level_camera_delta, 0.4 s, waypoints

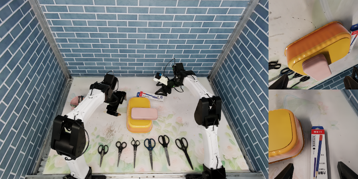R 170 767 644, -71 68 16, 21 -1 98, 67. L -59 735 481, 41 89 20, 33 -35 88, 87. Camera 887, 1 77 64, 100 -2 0

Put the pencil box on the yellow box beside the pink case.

R500539507491504483499 L500500500500500500501
